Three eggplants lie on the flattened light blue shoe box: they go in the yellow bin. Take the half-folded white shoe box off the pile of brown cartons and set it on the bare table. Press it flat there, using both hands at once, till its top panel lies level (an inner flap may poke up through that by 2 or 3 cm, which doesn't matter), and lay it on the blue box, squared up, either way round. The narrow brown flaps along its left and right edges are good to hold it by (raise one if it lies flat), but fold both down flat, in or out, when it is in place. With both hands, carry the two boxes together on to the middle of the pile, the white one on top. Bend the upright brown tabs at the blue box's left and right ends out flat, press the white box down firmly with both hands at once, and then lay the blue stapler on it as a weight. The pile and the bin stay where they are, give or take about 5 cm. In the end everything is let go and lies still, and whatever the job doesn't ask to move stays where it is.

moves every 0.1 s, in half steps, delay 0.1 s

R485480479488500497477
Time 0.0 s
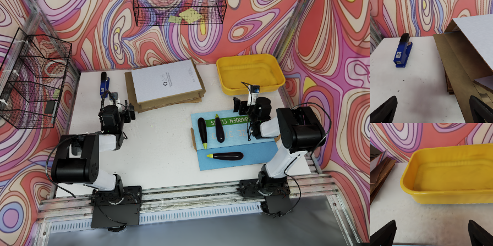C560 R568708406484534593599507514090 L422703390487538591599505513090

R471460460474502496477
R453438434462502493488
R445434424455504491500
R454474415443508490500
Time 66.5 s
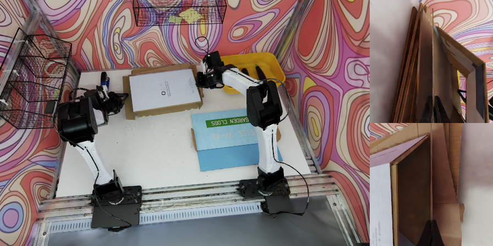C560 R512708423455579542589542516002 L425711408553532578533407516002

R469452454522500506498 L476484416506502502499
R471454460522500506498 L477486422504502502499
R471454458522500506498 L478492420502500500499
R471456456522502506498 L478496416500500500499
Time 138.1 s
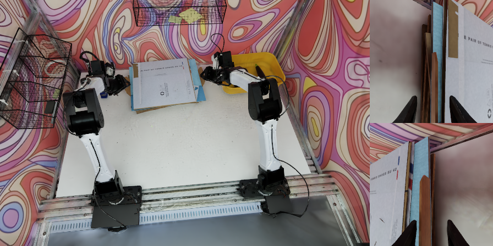C560 R523714444453570554586550511039 L421714427533575557584449518039

R519486509509498459500 L480482501493498544500
R513482509510498467500 L484480505497500540500
R513482509511496465500 L486476503497500540500
R516484507511496461500 L484472505497500542500
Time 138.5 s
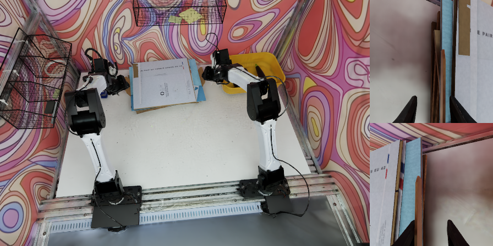C560 R525713444463575556592536513039 L420715426522582553592464518039

R511482509510496469500 L485468507500500534500
R509484509508498478500 L487468509502500524500
R510490507505498488500 L492472505503498516500
R507490509505498492500 L494474504503498510500
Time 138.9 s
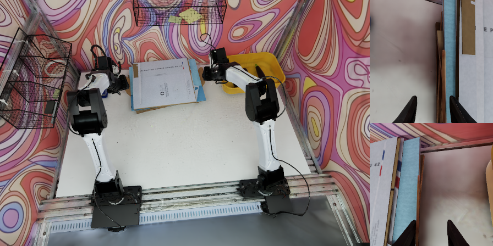C560 R525712445470577557595525516039 L419715426513585551595474517039

R505490508504498494500 L496472506503498508500
R505490508502500494500 L496472506503498508500
R505490508 L497472508506498506500
R504492506 L497474508506498504500
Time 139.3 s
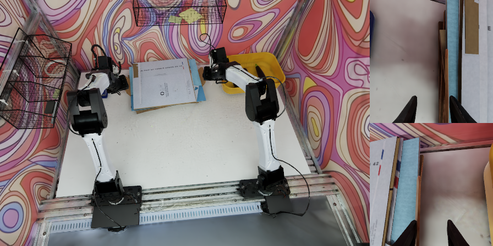C560 R526711445472577558596523517039 L418714426511585551596477518039

L500480504
L500480504
L500480504
L502484502
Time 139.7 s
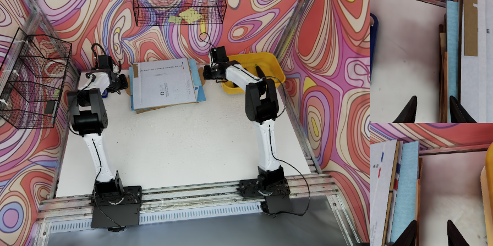C560 R526711446472577558596522517039 L418712427510585552596478518039

L502492502
hold
L502504500
L502506500
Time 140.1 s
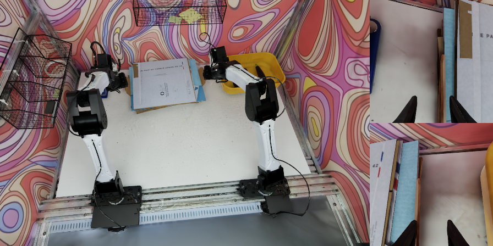C560 R526711446472577558596522517039 L418711427509584553596478518039

L500504500
L500504500
L500504498
L500504500
L500504500
L500504500
L500504500
L500504500
L500504500
R503504508 L490508501498500502500
R507508517500500498500 L480512505
R510510523502500496500 L473516508500500506500
R510512523502500494500 L473524508497500508500
R513508515502500494500 L474532504496500506500
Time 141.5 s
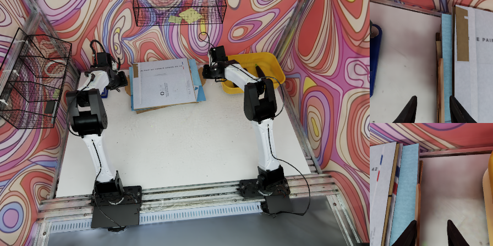C560 R525712448472576558596522517039 L418709428509583555596479517039

R517510509503500492500 L474538502496500506500
R522514506501500492500 L474542496496502506500
R522514506501500492500 L478538496496502506500
R524520504501502492500 L482542497496502506500
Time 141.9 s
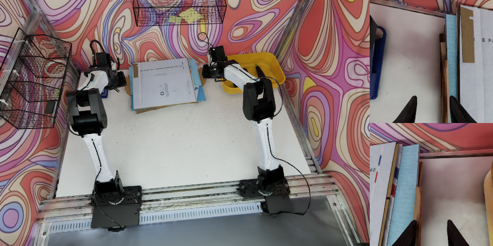C560 R525713449473576559596520519039 L416710429507583555597481517039

R522522504500502494500 L482548493494500504500
R520524501500502494500 L484554493492500503500
R520530501 L485560491492500501500
R518530499498502494500 L485558489492500501500
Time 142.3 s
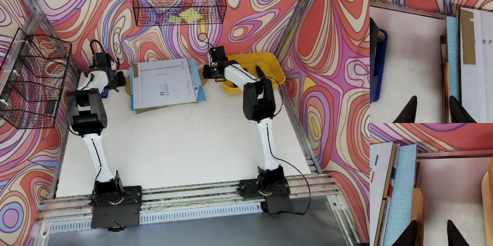C560 R526713450473576559596519519039 L415710430507583555597481516039

R518528497496502494500 L485554487492500501500
R518526497496502496500 L485550487492500501500
R516522497 L485548487490500501500
R516520497 L485548487490500501500
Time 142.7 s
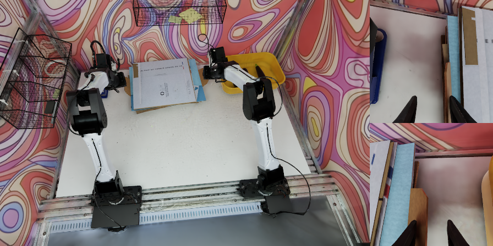C560 R526714450474576559596519519039 L415711430507583556597481516039

R516520497 L485548487490500501500
R514520497 L487542487492500501500
R512516497 L491530487494500502500
R504510496 L499514492
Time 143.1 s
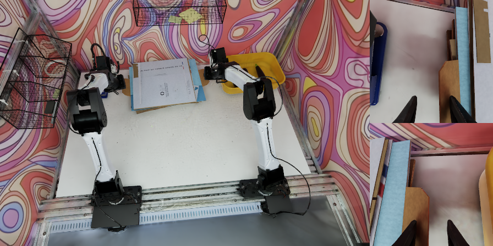C560 R529717450475577558597518518039 L413717428506585553597482517039

L502504498
R496496500
R494494500
R496494500
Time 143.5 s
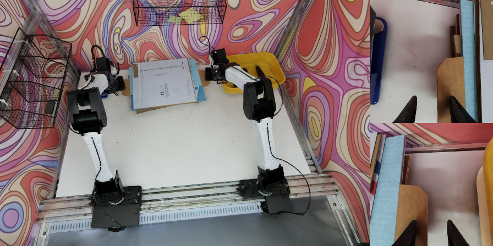C560 R529718449476578558597517517039 L413717428506585552597483517039

R496494500
R496494500
R496494502
R496494502
R498494502
R498494502
R498494502
R498496502
R498496502
R500494502
R498494502
R500496502
R498496502 L500504500
R500496502 L498508500
R498496502 L498508500
R500496502 L500506500
R500496502
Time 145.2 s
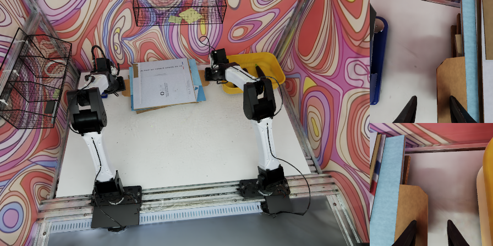C560 R529718449476578558597517517039 L413718428505585552597483517039

R500496502
R500496502
R500496502
R500496502
R498496500
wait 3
R502470494498494496500 L501472486488504501500
R505444488495490492500 L502444474478510504500
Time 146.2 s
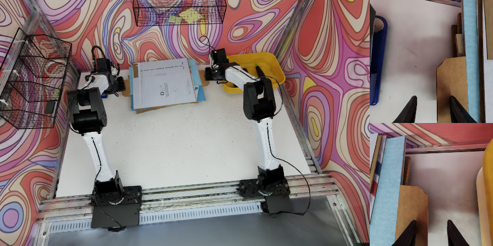C560 R529717450476578558597517517039 L413718427505585552597483517040

R483406487501482488460 L516408477475516512460
R459386481505476484460 L531382484477522518460
R440422466503476484482 L552414480479522519483
R421462448499476484500 L574460471475522514500
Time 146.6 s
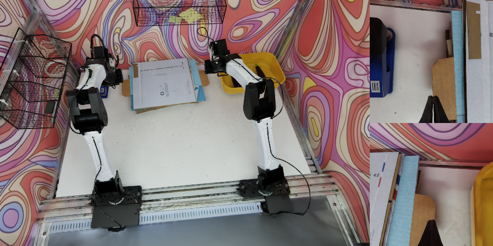C560 R525701452474575561596512526000 L415701429503588547599491511000

R412500438493478483500 L581504460471518512500
R441506450493486485500 L555512466475510508500
R447500462497488488500 L549496483485508507500
R446498468501490488500 L554478498493508508500
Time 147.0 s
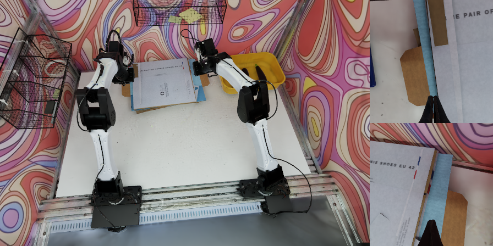C560 R510700443471577557592508537000 L429705425504594534600495501000

R434502467501488486500 L564470509499510508500
R452512473499492488500 L548474505500506506500
R438522476501490490500 L555480512504506504500
R435532481503490492500 L556484524508506503500
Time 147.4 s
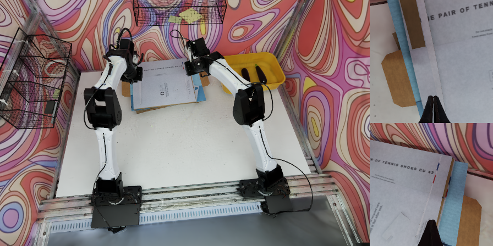C560 R501696440469575559590504543000 L439703427503594533600499493000

R433532489504490494500 L558482536514504501500
R453558485500492494500 L539508521508502501500
R473580482495494492500 L522530504502500500500
R495578486493498491500 L508528497
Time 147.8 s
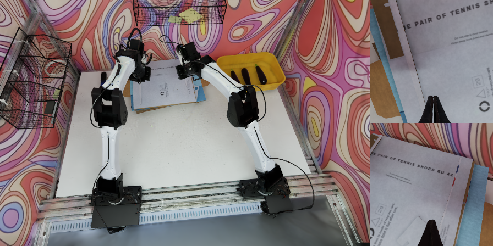C560 R492701438467575558588502547000 L447707429504594535599500489000

R507572488493500491500 L501526492498496502500
R509566493493500491500 L496516498500496500500
R511566491493500491500 L498512500
R509560491493500491500 L498512498500496500500
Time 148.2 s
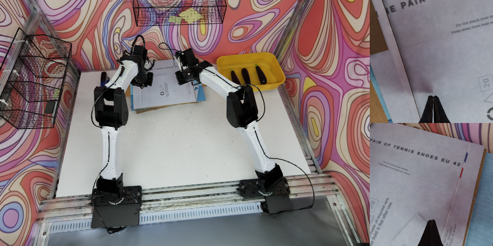C560 R492707437469577556588501548000 L447714427503595531599500489000

R509562489491500491500 L498510500500496500500
R509562489491500491500 L498508500500496500500
R511566489491500491500 L498518496498496500500
R513572485489500491500 L496526494496496502500
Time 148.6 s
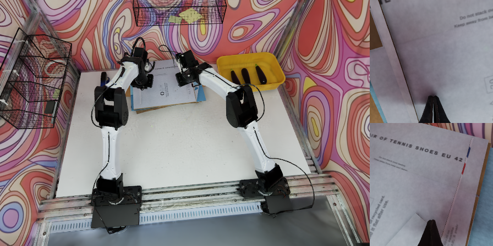C560 R493710436469577555588501548000 L447715426503595530599500489000

R511566487489500491500 L498526494496496502500
R509554489491500491500 L496526494494496502500
R507544490492500493500 L496526494494496502500
R509538491494500494500 L496524494494496502500
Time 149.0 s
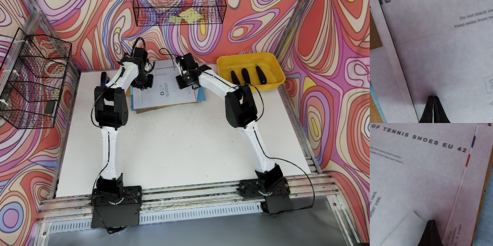C560 R493714436470579554588501548000 L447715426503595530599500490000

R509536493494500494500 L496526494494496502500
R509536491494500494500 L498524494494496502500
R509534491494500494500 L498526494494496502500
R509534491494500494500 L496526494494496502500
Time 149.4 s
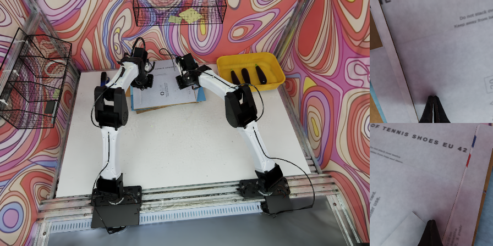C560 R493714436470579554588501548000 L447715426503595530599500490000

R509532489492500493500 L496526494494496502500
R509534489492500493500 L496526494494496502500
R513548483489500491500 L497538488490498501500
R516560477485500489500 L495550482486498503500
R516560477485500489500 L495550480486498503500
R518570473481500489500 L496560476484498503500
R520578471479500486500 L496568472482498503500
R522584469479500486500 L494574470480498503500
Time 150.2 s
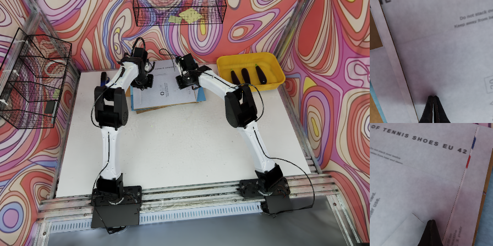C560 R493714436470578555588500548000 L447715426503595531599500490000

R520584467479500486500 L494574470480498503500
R521590465477500484500 L494580468478498504500
R523596464475500484500 L494586466476498504500
R525600464473500482500 L495590464474498504500
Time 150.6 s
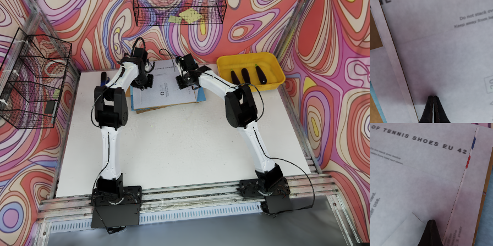C560 R493714436470578555588500548000 L447715426503595531599500490000

R525606462473500482500 L493596459472498504500
R527608460471500482500 L493598459472498504500
R527608460471500482500 L493598459472498504500
R527608460471500482500 L493598459472498504500
R525608460471500482500 L493598459472498504500
R525608460471500482500 L493598459472498504500
R527608460471500482500 L493598459472498504500
R527608460471500482500 L493598459472498504500
R527608460471500482500 L493598459472498504500
R525608460471500482500 L493598459472498504500
R527608460471500482500 L493598459472498504500
R527608460471500482500 L493598459472498504500
R527608460471500482500 L493598459472498504500
R525608460471500482500 L493598459472498504500
R523582464475500484500 L495574460474498504500
R520558469479500486500 L495550460476498504500
R516526477485500489500 L496520470482498503500
R511494485490500493500 L495490480488498501500
R504466494496500498500 L497466492494500502500
R500444504502500502500 L500444502502500500500
R495446510 L500448504
R493454510506500504500 L500458504
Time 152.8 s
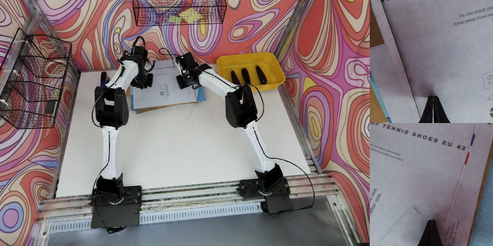C560 R493711435471579553588500548000 L447712426503596529599500490000

R496470504 L500470498
R498478502 L500470498
R498476504 L500470500
R498476506 L500470502
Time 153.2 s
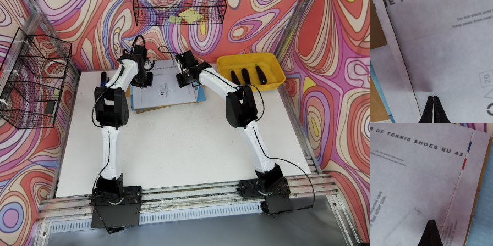C560 R493710435471580553588500548000 L447712425503596528599500490000

R513464491498502500540 L477454510510494503540
R530456474492504495540 L453442515514488507540
R537454465488504493540 L443436518515486509540
R547408465496506500522 L412416530525480510527
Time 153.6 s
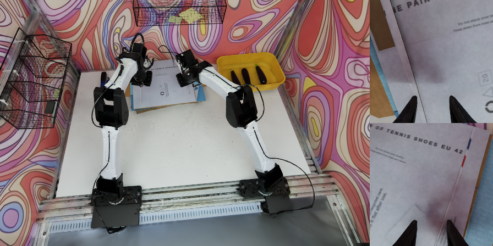C560 R495711433474583549588499548045 L444709427500595530600502492046

R556360470506508506514 L391398540533474508519
R548364479509508509500 L413414534530480506506
R552384478509508509500 L417428538532480506500
R556426468504508506500 L425448539529482508500
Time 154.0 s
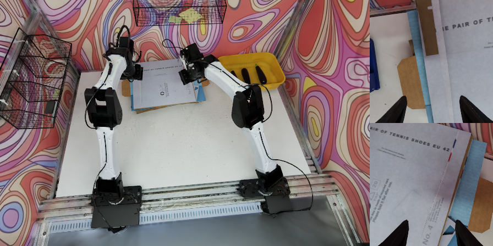C560 R501694430473581552589500546059 L429699431493592540600506503065

R565458457496508502500 L417460538529482508500
R554460468500508504500 L428470531524484508500
R556454468502508504500 L416478524522484508500
R563454458502508504500 L412480522522484508500
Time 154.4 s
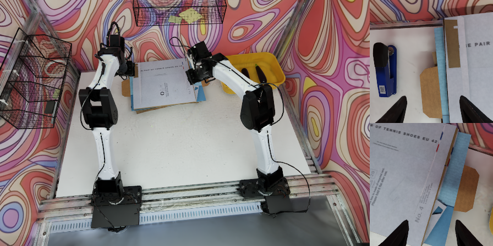C560 R510694424477584549590499543059 L419698435487588546599509512065

R574460449500508504500 L406488519520482507500
R555458466504506506500 L427482517518486507500
R554458468504506506500 L424480521520486507500
R557464464504504506500 L422488523520488507500
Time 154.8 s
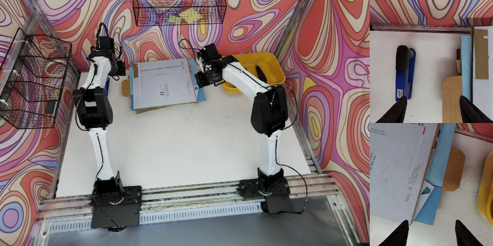C560 R520692418481586548592499539059 L407699436481585549597510520065

R572474449500504504500 L412496522520486507500
R555470462 L426494519516488507500
R551464465504504504500 L435520513510490507500
R549468461 L445546510506492506500
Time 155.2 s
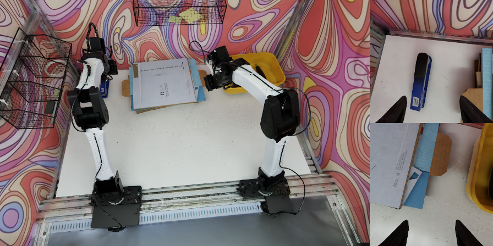C560 R530691412483587546593499536059 L396698438476581553596511528065

R560478452500502502500 L447570508502494506500
R555476462 L450572504500494506500
R546472467502502504500 L461556507500496506500
R536478467502502504500 L475536508
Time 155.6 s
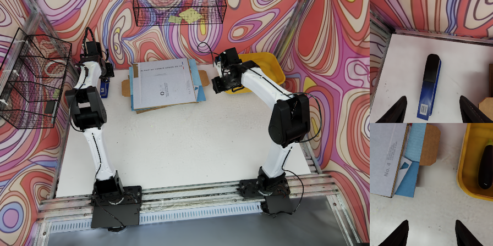C560 R539690407485588546594499533059 L390705437473581552595512530065

R535484464 L487524509
R530484466500500502500 L489522507
R526482472 L490522505
R522482475 L490524505
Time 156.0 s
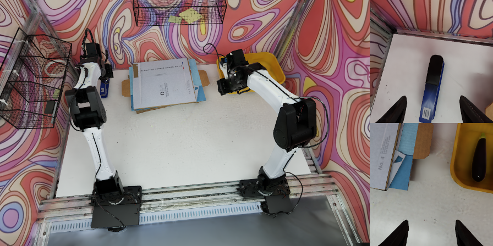C560 R543690405486588545595499532059 L390705438472580553595513530065

R520486473500500504500 L492524503
R520486473 L492522499
R520486473 L494514498
R518486475 L494502498
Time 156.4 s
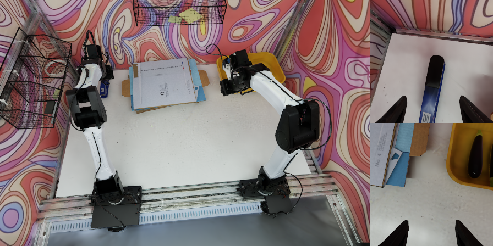C560 R547690403486588545595499532059 L389708438472581552594514530065

R512486477 L496494502
R505486480 L500494500
R503486482 L502496500
R503488484 L502496500
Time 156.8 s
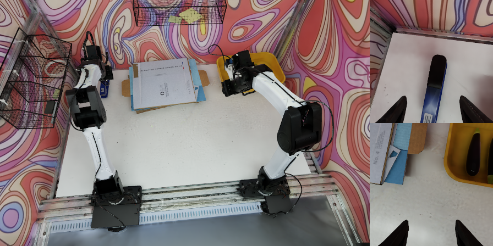C560 R548690402486588545595499532059 L389708439471580552594514530065

R503488484 L502496500
R503488488 L502496500
R502490494 L502496500
L502496500
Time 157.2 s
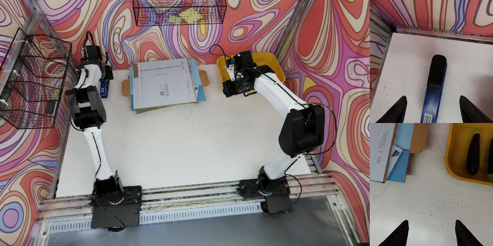C560 R548687400484587546595500532059 L389708439471580552594514530065

R500504498 L502496500
R500504498 L502496500
L502496500
L502496500
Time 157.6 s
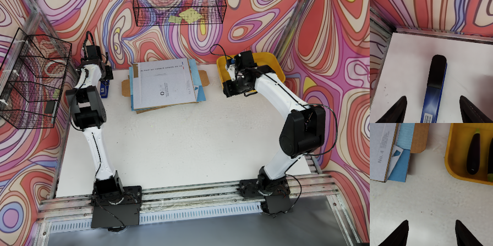C560 R548688400484588545595501532059 L389708439471580552594514530065

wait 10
L500496502
L500496502
L500496502
L501508514506508494500
L502522526513516489500
L496540524511520487500
L487560515507520486500
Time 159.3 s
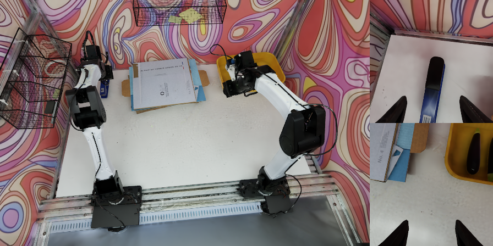C560 R548688400484588545595501532059 L389707441475579557596511527065

L488566503501516490500
L494576500497514492500
L502572498497514492500
L504568498497514492500
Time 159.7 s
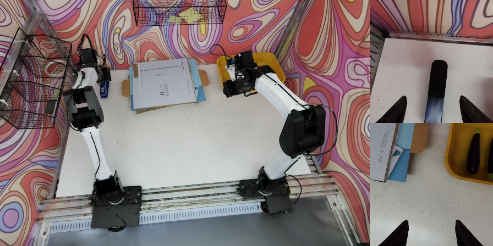C560 R548688400484588545595501532059 L387713441481579558597508522065

L502560498497510492500
L496556496497508492500
L496554496496508494500
L498556494496508494500
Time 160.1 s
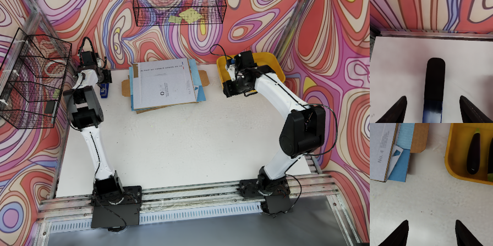C560 R548688400484588545595501532059 L387716441484579559598506518065

L500560494497508492500
L501562492495508492500
L499558492495506492500
L501550492496506494500
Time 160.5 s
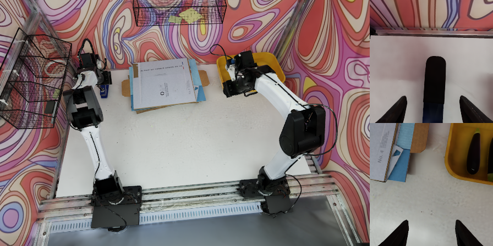C560 R548688400484588545595501532059 L387719441487580559599505516065

L500544494496504494500
L500540494496504496500
L500538494496504496500
L500538494496504496494
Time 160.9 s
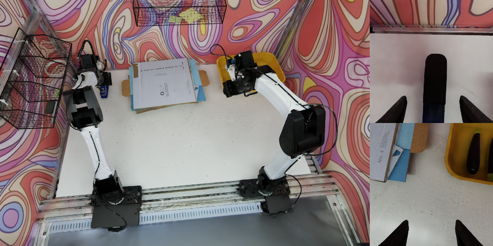C560 R548688400484588545595501532059 L387720441487580559599504515065

L500534494496502496494
L498526494498500496488
L500510498500500498488
L500498502502500500488
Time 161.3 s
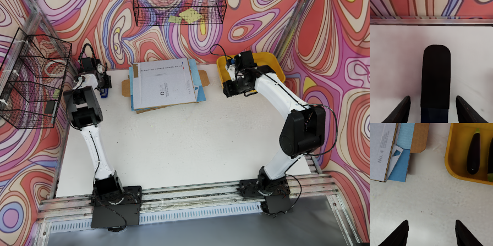C560 R548688400484588545595501532059 L387725440490581557599503514050

L500492504502500500488
L500494502502500500488
L500494502500500500488
L500494502500500500488
